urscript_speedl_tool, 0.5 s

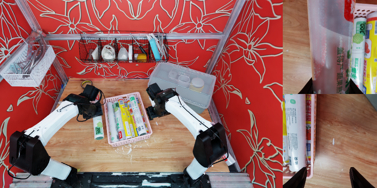R 82 715 446, -5 96 26, 95 -4 31, 70. L -263 726 460, 3 94 35, 96 -12 24, 48. Camera 874, 0 77 64, 100 1 0

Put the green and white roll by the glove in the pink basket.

speedl(in_tool([-0.163, 0.203, -0.020, -0.19, -0.01, -0.23]), a=5) # right
rq_move(59) # right
speedl(in_tool([0.002, -0.001, 0.001, 0.00, 0.01, 0.00]), a=5) # left
rq_move(163) # left
